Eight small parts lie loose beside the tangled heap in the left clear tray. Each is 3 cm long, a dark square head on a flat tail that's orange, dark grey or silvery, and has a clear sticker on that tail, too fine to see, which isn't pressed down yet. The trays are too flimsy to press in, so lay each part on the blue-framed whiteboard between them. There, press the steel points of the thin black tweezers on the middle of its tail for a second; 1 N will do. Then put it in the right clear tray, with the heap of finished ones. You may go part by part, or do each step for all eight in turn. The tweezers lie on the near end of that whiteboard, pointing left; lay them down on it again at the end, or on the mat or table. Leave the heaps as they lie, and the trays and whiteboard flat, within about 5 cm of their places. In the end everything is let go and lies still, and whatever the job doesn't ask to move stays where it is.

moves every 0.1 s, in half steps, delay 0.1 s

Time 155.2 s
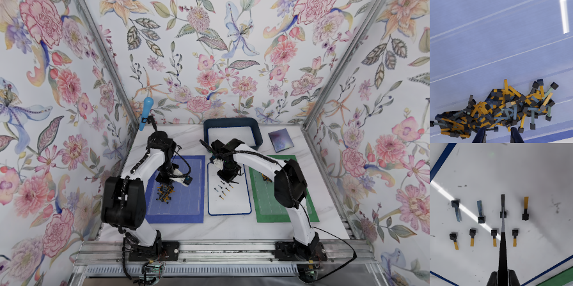C551 R520702356502600499569499572008 L451701352500600500466500406021

hold
R503508497
R504514495
R507514494
R507518494
R503516497
R503516499
R503516499
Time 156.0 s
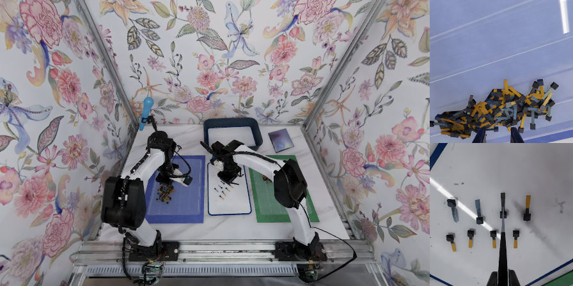C551 R521705356503600499569499572008 L451701352500600500466500406021

R503514497
R503514497
R503512497
R503510499
R503510497
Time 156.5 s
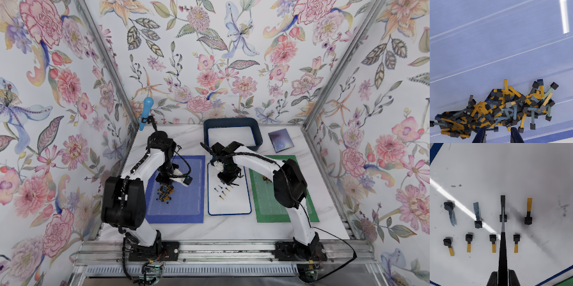C551 R521706356502600499569499572008 L451701352500600500466500406021

R503510497
R504510495
R503508497
R504508495
R504508495
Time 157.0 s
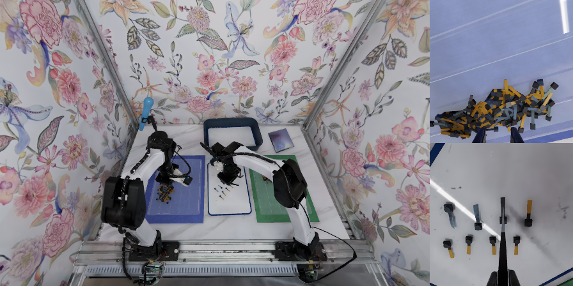C551 R521707356502600499569499572008 L451701352500600500466500406021

R504508495
R504506495
R504506495
R504506495
R504506495
R504506495
R504506495
R504506495
R504506495
R504506495
R504494495
R504482495
R504470495
R503458497
R500454500
R499454502
